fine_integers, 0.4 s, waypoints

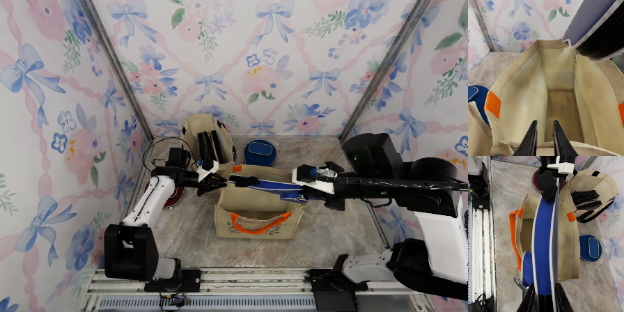R 152 -103 436, 35 59 -72, 93 -18 31, 19. L 278 118 258, 4 -96 -27, -100 -5 1, 17. Camera -112 80 900, 63 0 -78, 0 -100 0
15178,-10280,43589,-20017,-18671,-10541,1929,27807,11824,25832,14514,-13753,10879,1732

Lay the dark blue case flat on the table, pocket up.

16477,-9443,46505,-19558,-17361,-12209,0,27909,11930,25087,14818,-13853,10753,1770
